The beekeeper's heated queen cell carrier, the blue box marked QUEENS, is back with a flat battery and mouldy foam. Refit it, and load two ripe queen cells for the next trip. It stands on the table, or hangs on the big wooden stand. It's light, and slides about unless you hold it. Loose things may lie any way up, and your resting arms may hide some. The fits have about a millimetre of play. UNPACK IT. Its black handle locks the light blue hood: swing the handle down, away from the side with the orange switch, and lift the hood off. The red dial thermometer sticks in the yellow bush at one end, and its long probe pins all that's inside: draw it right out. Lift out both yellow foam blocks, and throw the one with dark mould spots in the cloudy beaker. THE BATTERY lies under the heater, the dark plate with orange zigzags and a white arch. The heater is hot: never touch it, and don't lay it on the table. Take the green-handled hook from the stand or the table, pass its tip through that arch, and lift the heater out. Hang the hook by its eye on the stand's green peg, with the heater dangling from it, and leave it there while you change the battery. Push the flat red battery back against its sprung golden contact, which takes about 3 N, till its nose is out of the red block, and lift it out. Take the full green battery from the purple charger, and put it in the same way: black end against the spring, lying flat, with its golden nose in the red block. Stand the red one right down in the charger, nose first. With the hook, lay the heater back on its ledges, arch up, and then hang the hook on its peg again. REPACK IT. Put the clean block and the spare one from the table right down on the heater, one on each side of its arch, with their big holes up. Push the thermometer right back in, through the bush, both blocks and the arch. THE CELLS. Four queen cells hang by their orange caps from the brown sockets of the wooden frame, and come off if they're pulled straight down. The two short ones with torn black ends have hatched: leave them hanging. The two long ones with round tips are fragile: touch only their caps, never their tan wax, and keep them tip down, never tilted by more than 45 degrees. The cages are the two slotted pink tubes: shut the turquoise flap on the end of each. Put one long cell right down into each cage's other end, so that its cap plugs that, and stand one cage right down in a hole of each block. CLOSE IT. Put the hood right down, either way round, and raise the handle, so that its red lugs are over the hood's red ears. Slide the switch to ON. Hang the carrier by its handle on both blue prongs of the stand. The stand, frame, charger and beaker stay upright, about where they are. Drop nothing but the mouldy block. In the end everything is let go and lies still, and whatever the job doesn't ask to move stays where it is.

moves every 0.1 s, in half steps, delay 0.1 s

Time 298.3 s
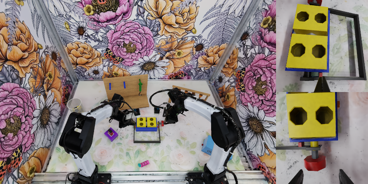C550 R540709361463593502504499600050 L492706352566576498507492401000

R512488488 L439430461512492490500
R512490490 L455434473513496491500
R487472494496504498500 L457436474514496489500
R462456497494510499500 L453438473514494489500
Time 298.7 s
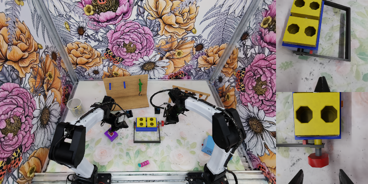C550 R541707359464593501502500600050 L482702346565576502513492401000

R440442499492514503500 L441436466514490489500
R451460496492514503500 L461438476515494487500
R453470497492512503492 L471440486517496488500
R450474502494508504492 L475446492517496488500
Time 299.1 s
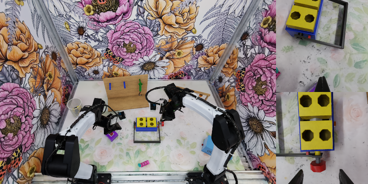C550 R533698360462593503504499600049 L473698341564577507519493402000

R431462513501504507490 L470444494517492488500
R437474514502504505494 L478444496520494487500
R433492514496510507500 L492450498517498488500
R428502516493516510500 L504458500517502488500
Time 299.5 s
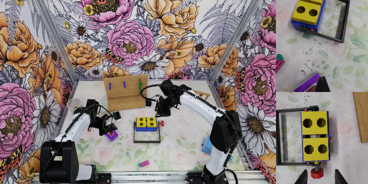C550 R524689361458591506504495600038 L467696340563577512525494403000

R414500520494520513500 L509460504515504487500
R423500520496518513500 L510460507517502488500
R418502526498520517500 L510458507517502488500
R412506530499522520500 L509458509517502488500
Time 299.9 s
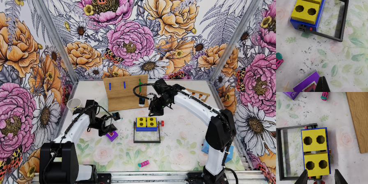C550 R514687361455589508510497599038 L467695339563577511524494403000

R396508534500524522500 L509462509515502487500
R409508531501520521500 L507472508510502489500
R407512535503520521500 L507482508505502494500
R405518538505520522500 L504488506
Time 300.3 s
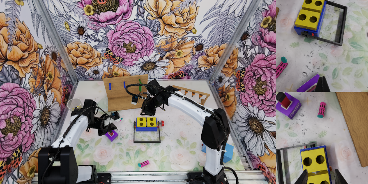C550 R503687363449585511518497598038 L468692339567573515524498403000

R395522542506522523500 L502492505
R411522536506518519500 L501496503
R416532534505516516500
R418540535504514515500
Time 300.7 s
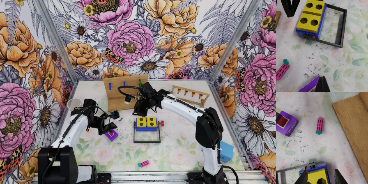C550 R491690365444581515524498597038 L468690340568572516523499403000

R409554535504514515500
R427548526504510511500
R429550523504510511500
R430546524504508511500
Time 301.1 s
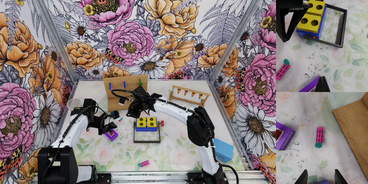C550 R482697366442580517527499596038 L468690340568572516523500403000

R429546527505508512500
R433550523505506509500
R451540518503506508500
R460534518503506508500
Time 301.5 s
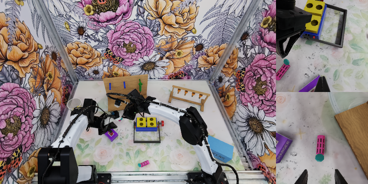C550 R474703367441579518528499596038 L468690340568572516523499403000

R464530518504506506500
R466534519502506505500
R466538515502504505500
R470538512
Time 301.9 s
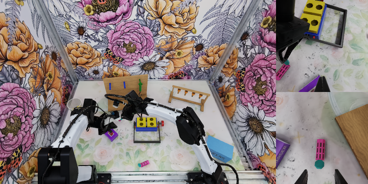C550 R472706368440578519529499596038 L468690340568572516523499403000

R472536511
R472534511501504503500
R472536511
R475534510
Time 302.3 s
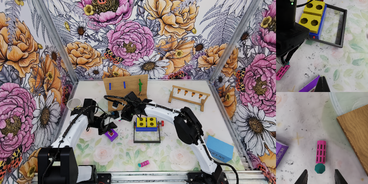C550 R470708368440578519528499596038 L468690340568572516523499403000

R479530507
R482524509500504504500
R482522509500504504500
R482522509500504504500
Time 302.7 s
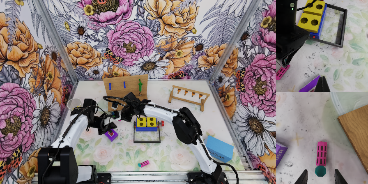C550 R470709368441578518528499596038 L468690340567572516523499403000

R482522509500504504500
R485520508
R488510505
R491498505
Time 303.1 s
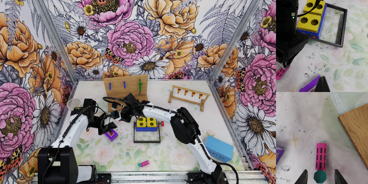C550 R468713369440578518530500595038 L468690340567572516523500403000

R496492504
R498494504
hold
hold
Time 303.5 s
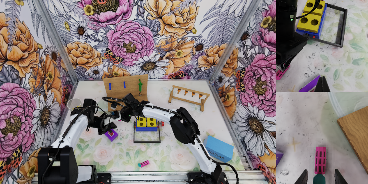C550 R467712370439577520530500595038 L468690340567572516523500403000

hold
R496516500502506501500
R488530501504512502500
R487546500502510501500
R490564497496508498500
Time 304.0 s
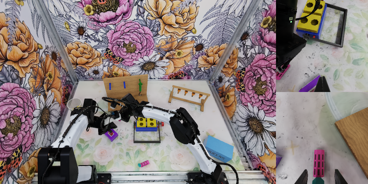C550 R465712370438575523533498594038 L468690340567572516523500403000

R496564498496504496500
R502556501496504496500
R503534499
R503518499
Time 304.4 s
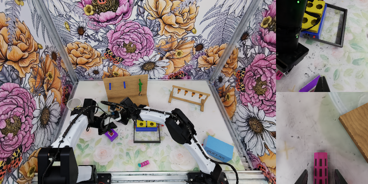C550 R464720370440576523535499594038 L468690340567572516523500403000

R502512496
R504512497
R504514496499500497492
R505514494497500496492
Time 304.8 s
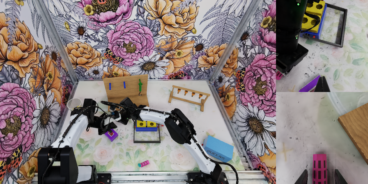C550 R464720371439576524535499594036 L468690340567572516523500403000

R505514494497500496484
R504514496497500496484
R504512496499500497484
R504510497499500497487
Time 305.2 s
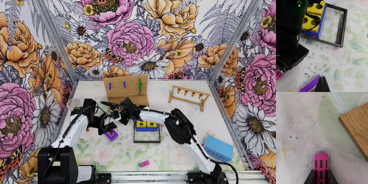C550 R464720370440576524535499594020 L468690340567572516523500403000

R504510497499500497492
R504510496497498496492
R504488496496498498492
R505464494
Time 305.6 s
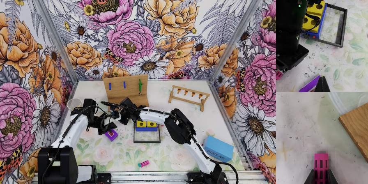C550 R464720370439576524535498594019 L468690340567572516523500403000

R512436495501498503490 L497490487487490498538
R516408495504496506490 L494482472476482495538
R515404496505496509490 L494480472475482497523
R513378497510496516490 L494478472476480495500
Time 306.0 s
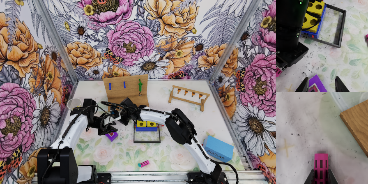C550 R465720369441578523535499594019 L468689338567573515527495404038

R509354500515494523490 L494478477474478494500
R512340499518492527490 L492476476471474495500
R504358506517494524490 L495480482478480496500
R499378511517494524490 L496486485484486497500
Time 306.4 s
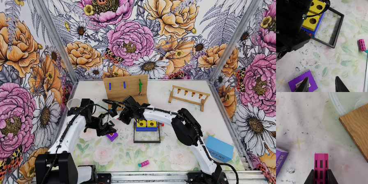C550 R468709366438575523534499594019 L466686336567573513536484408038

R505382507520494528490 L495488487482484496500
R515372501523492531490 L495484488480480495500
R519344498528490538490 L495476491478476494500
R505344509529490537490 L496482494484480497500
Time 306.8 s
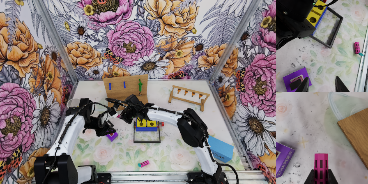C550 R471703365434571524533499594019 L466684334567573513542477412038

R496362513526492533490 L498488495488486496500
R501386507528490538490 L497488496480480495500
R518402495532488545490 L498482499474472494500
R527402491539486553490 L503476508468466493500
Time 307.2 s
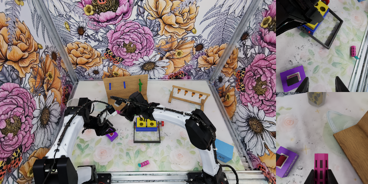C550 R472694364426562527531495595019 L466681334567573513549470418038

R521380497547484563490 L507476512464464491500
R513362500553482569490 L513478520460462491500
R513356495556480572490 L515480528456460490500
R521362488558480573490 L523478538453460490500
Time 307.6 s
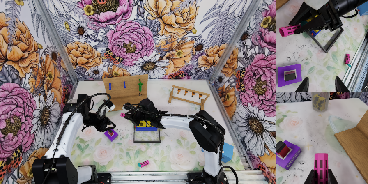C550 R478695361416545528528492596019 L466676337567573514561458433038

R532370480558482573490 L525474548453458490500
R531384482550486561490 L528474556464464491500
R526394488542488550490 L525476557474472494500
R517410493534492539490 L521482553482478496500
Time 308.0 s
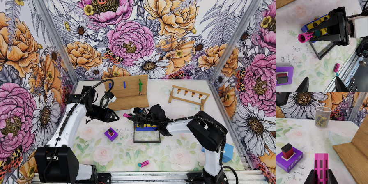C550 R483691358406520528525482595019 L470672345568572512568444453038

R516432495525494530490 L518486549488484496500
R515454496518496522490 L514490540492486498500
R513462500514496518490 L510496529494490499500
R509460504511498514490 L513502524496494500500
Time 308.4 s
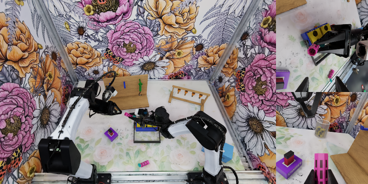C550 R485686356404508527524477594019 L473668351568572513570440462038

R506460505510498512490 L514510520
R506462505510498512490 L517514520496498500500
R506464505509500509490 L517514520
R505466507509500509490 L515512519
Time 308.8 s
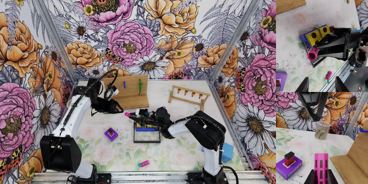C550 R486685356404505526524476594019 L475669352569572512571438465038

R504470506505500507490 L517510520499500502500
R503474504506500505490 L512508517
R500478500 L507508517
R500482500 L502508514
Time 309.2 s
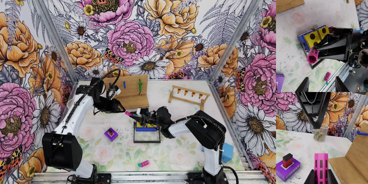C550 R486684357404503526525475594019 L477669353569572510570438466038

R500482500 L501508512
R500484500 L501508512
R499486502 L501508512
R499488502 L502508510
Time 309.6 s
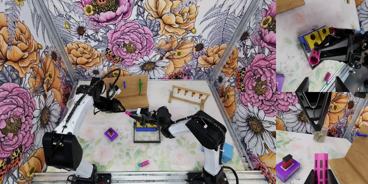C550 R486683357404502526525475593019 L477669354568572511571438466038

R499494502 L501504507
R499496502
hold
hold
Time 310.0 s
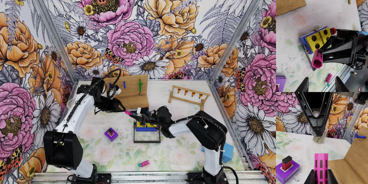C550 R486682357403501526525474593019 L477670355568572511571439466038

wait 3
L510514512502500496500
L516524521504500496500
L520528523504500496500
L521534512500500496500
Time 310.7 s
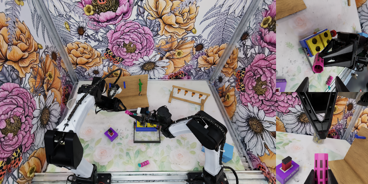C550 R486681357403501526525474593019 L478671357568572513571439464038

L520532505
L518530500496500496500
L516528499
L512524499
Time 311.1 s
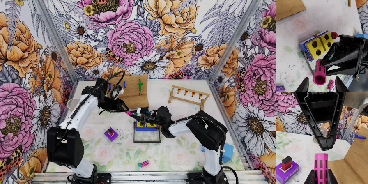C550 R486681357403501526525474593019 L481675359569571513570439464038

L512522495495502497500
L511522492495502497500
L512524488494504499500
L511524487494502499500
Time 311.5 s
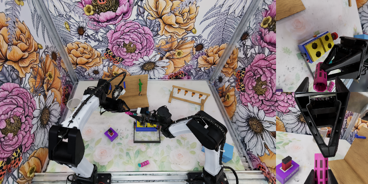C550 R486682357403501526525474593019 L483677359569571512570438464038

L508520488494502499500
L503516490
L502514492
L500514491
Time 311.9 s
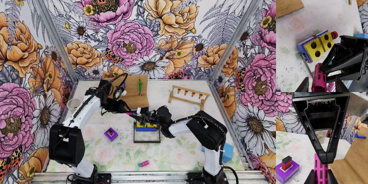C550 R486682357403501526525474593019 L484678359569571511569438464038

L500514491
L502510492
L502504496498500499492
L501502498499500497492
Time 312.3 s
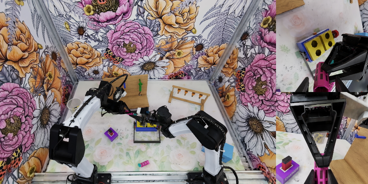C550 R486682357403501526525474593019 L484679358569571510570437465038

L501500498499500497484
L501500498501500498484
L501496498501500498485
L500496500501500498488
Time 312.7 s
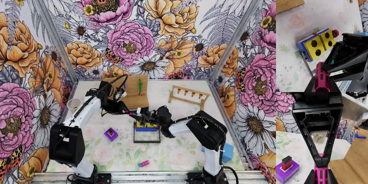C550 R486682357403501526525474593019 L484680358570571510569437465020

L500496500500500500492
L500496500500500500492
L500496500501500498492
hold
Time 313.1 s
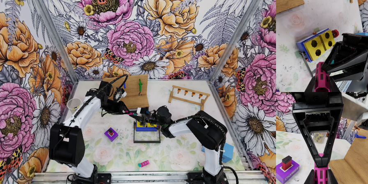C550 R486682357403501526525474593019 L484680358570571510569437465019

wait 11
R498500499500500500515
R498500499500500500515
R500500500500500500512
hold
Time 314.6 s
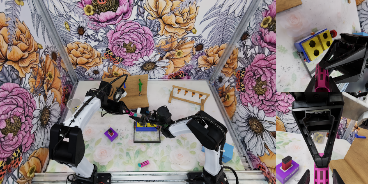C550 R486682357403501526525474593032 L485679358571570509568435465019

L496504500
L496504500
R521496490501498503500 L495504502
R544494484503496504500 L495504502
R568494484503500504500 L496504503
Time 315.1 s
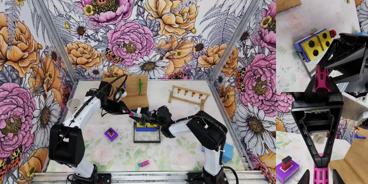C550 R487681357403501526525473593032 L485679357571569509567435465019

R582498491503504504500 L497504501
R585508504503510504500 L493510501497494514490
R585518513502514501500 L488514501494488522490
R581526517500516500500 L487516500491484527490
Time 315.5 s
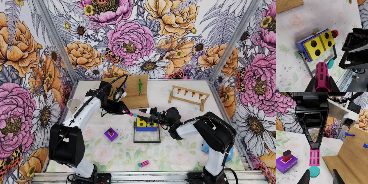C550 R500680357405498530529472591032 L484680358569572510570438466019

R579528521498518499500 L488514496491482531490
R579528521498518499500 L488508496490482533490
R581530522498518499500 L490504497492480534490
R582534523496520498500 L489502499492478539490
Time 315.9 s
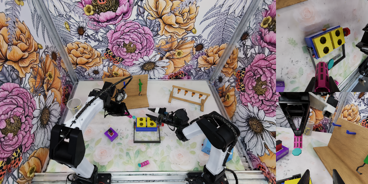C550 R513684362409499540539472588032 L483683357557581511580447473019

R574536521495518497500 L487506496490476542490
R556536514492514498500 L486506497491478536490
R530532503492506498500 L482512496489476541490
R512530495492500498500 L480518495486472547490
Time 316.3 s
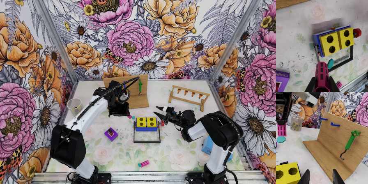C550 R524685366413498550548472583032 L483683356541590514590462480019

R504532493490498497500 L484522492484472550490
R505536494488500496500 L482524491485470553490
R504536496488500496500 L489524499487472549490
R504536496488500496500 L496518507491476545490
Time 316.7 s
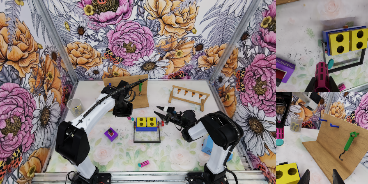C550 R524685366413497549548471583033 L484685355521597512597480490019

R504532496490500497500 L497514510495482533490
R504520497492500498500 L490518502495486524490
R503508499 L484522497493490519490
L487526496494492517490
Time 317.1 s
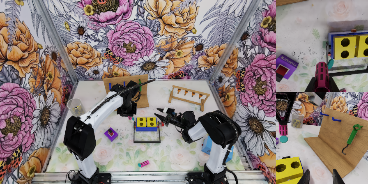C550 R525689366413501549547474584033 L485686356508599513600492496019

L491530496492494516490
L493534492490496515490
L493536492490496515490
L491532491491496513490
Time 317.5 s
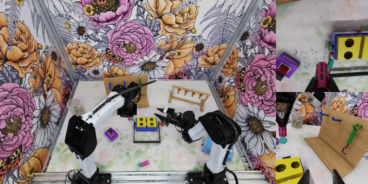C550 R525689366413501549547474584033 L485687356504599512600496498019

L490528493492496512490
L491522496493496510490
L491520496493498510490
L491520496493498510490
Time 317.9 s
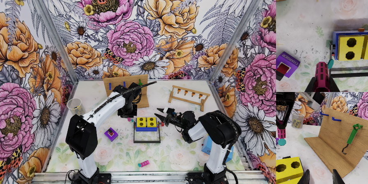C550 R525689366413501549547475584033 L485689355503599511600497499019

L491520496493498510490
L493516496494498508490
L495508497497498505490
L497502496
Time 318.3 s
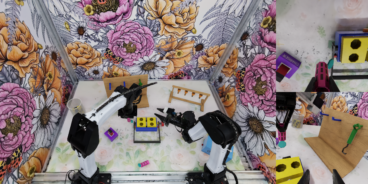C550 R525689366413501549547475584033 L484691355500600509600500499019

hold
hold
hold
hold
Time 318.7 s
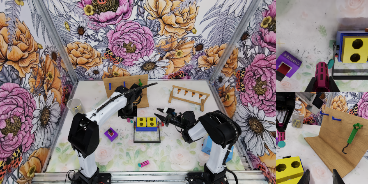C550 R525689366413501549547475584033 L484691355499600509600501500019

hold
L503516499501498498490
L504534496502494496490
L512536493501494498490
L523526498
L538506510505500494490
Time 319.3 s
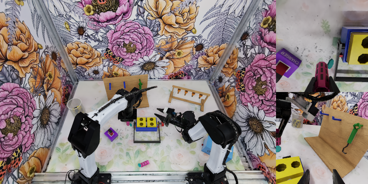C550 R525689366413501549547475584033 L484696352497600505600503502019

L541504511504502496490
L530502512
L522496513
L512492512504498496490
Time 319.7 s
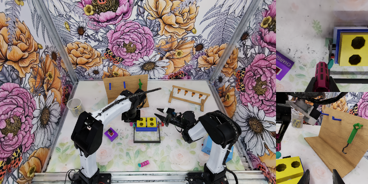C550 R525689366413501549547475584033 L488698352498600506600502500019

L510492512504498496490
L508492511504498496490
L508492511504500496490
L515494510
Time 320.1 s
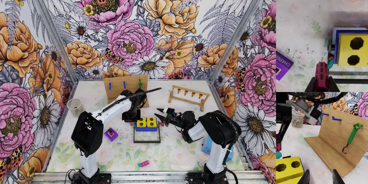C550 R525689366413501549547475584033 L488698353498600507600502501019

L522496506502498496490
L527498504
L527502500
L528504498
